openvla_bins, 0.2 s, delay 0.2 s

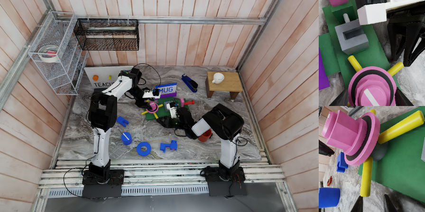R 2 84 1036, -83 -10 54, 54 8 84, 28. L -47 -12 1022, 61 52 59, -18 82 -54, 59. Camera 950, 2 -54 -84

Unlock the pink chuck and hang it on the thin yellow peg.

127 129 128 128 127 127 75 128 128 128 128 128 128 162
